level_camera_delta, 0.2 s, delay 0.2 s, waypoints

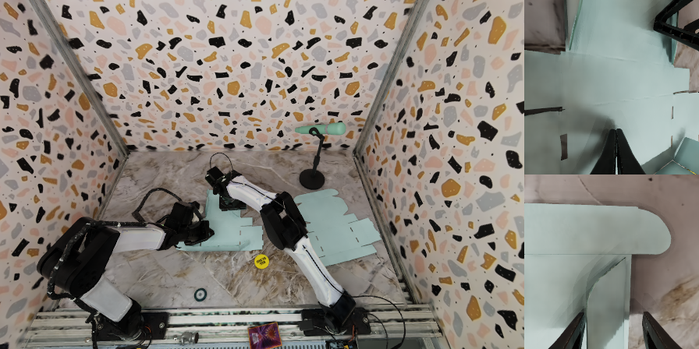R -95 838 556, 8 95 30, 100 -9 3, 51. L -183 843 436, 49 77 40, 84 -54 2, 0. Camera 858, 1 75 66, 100 -1 0

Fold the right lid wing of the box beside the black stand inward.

R500502501500500499501 L497508491496500504500
